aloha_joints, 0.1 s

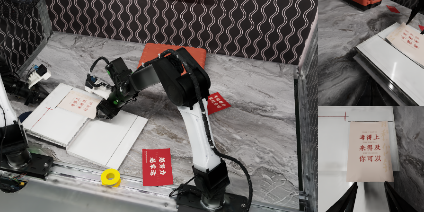R joints 54 115 71 -10 -17 -22, 251 115 57, 10 63 -77, 99 -15 0, 57. L joints 35 116 56 -46 54 96, 293 344 24, 33 -76 -57, -84 -51 20, 0. Camera -569 -286 938, 70 17 -70, 23 -97 0
[0.611, 2.030, 0.979, -0.800, 0.938, 1.674, 0.00, 0.936, 1.999, 1.233, -0.177, -0.299, -0.392, 0.61]

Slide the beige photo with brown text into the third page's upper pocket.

[0.611, 2.030, 0.979, -0.800, 0.938, 1.674, 0.00, 0.956, 2.066, 1.321, -0.244, -0.273, -0.371, 0.60]
